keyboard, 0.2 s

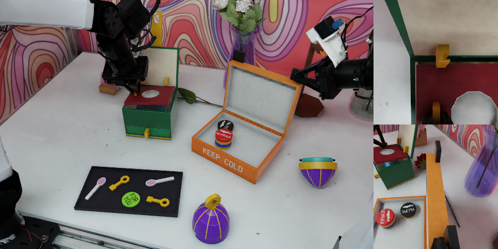R 248 360 601, -68 41 60, 66 0 75, 0. L -132 445 683, 13 93 36, 99 -8 -13, 6. Camera 566, 0 64 77, 100 0 0

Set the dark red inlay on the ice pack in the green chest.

L> d3 f3 w1 i1 j2 x6
